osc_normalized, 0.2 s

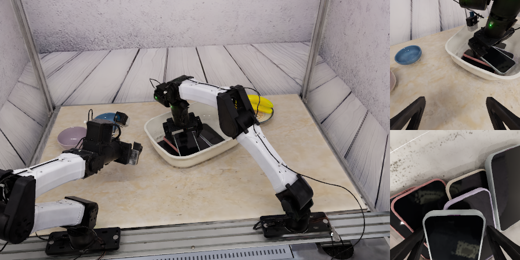R 410 -7 55, 17 -12 -98, 14 -98 15, 87. L 266 189 150, 81 -34 -48, -41 -91 -5, 87. Camera -614 38 865, 79 -6 -60, -9 -100 -1

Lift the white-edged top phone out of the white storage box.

[0.000, 0.000, 0.000, 0.002, -0.004, 0.000, -0.91, 0.000, 0.000, 0.000, 0.000, 0.000, 0.000, -1.00]
